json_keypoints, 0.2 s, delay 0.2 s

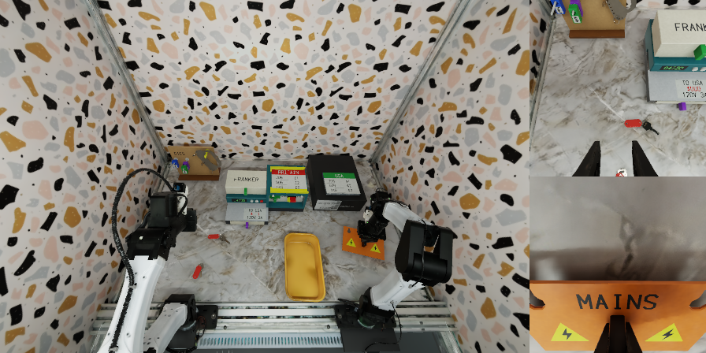R 270 -378 31, -5 -2 -100, -27 -96 3, 12. L 269 303 248, 70 0 -72, 0 -100 0, 28. Camera -100 59 905, 63 -2 -78, -1 -100 2
{"right": {"points": [276.0, -376.5, 151.0, 274.1, -363.1, 30.7, 265.6, -393.7, 31.6]}, "left": {"points": [185.6, 303.2, 334.4, 269.1, 279.4, 248.3, 269.0, 327.0, 248.2]}}

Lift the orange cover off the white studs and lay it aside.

{"right": {"points": [268.7, -375.6, 139.8, 253.7, -361.4, 21.2, 248.7, -380.8, 21.2]}, "left": {"points": [185.5, 303.2, 334.4, 269.0, 279.4, 248.2, 268.9, 326.9, 248.1]}}
